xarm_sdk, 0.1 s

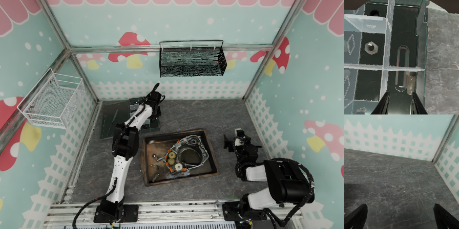R 366 -318 112, 98 0 -21, 3 -99 15, 92. L 562 166 62, 46 8 -88, 20 -98 1, 28. Camera -86 55 886, 62 -2 -79, -1 -100 1
right.set_servo_cartesian([366.1, -317.7, 112.1, 144.4, -75.0, 36.6])
right.set_gripper_position(850)
left.set_servo_cartesian([562.0, 166.0, 62.4, 179.1, -28.2, 12.0])
left.set_gripper_position(257)

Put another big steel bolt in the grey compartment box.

right.set_servo_cartesian([366.1, -317.7, 112.3, 144.3, -75.0, 36.8])
left.set_servo_cartesian([526.5, 157.2, 112.8, 173.6, -30.3, 20.8])
left.set_gripper_position(266)
